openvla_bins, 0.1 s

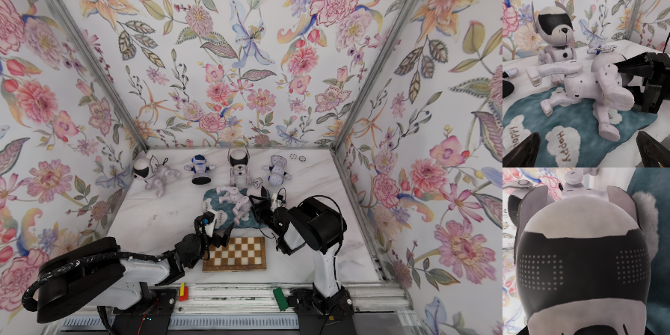R 4 152 818, -64 -49 59, 7 73 68, 59. L -118 206 727, 47 -50 72, 88 36 -32, 96. Camera 796, 0 -64 -77

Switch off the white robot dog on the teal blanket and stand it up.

128 119 117 130 130 127 49 127 128 128 128 128 127 255
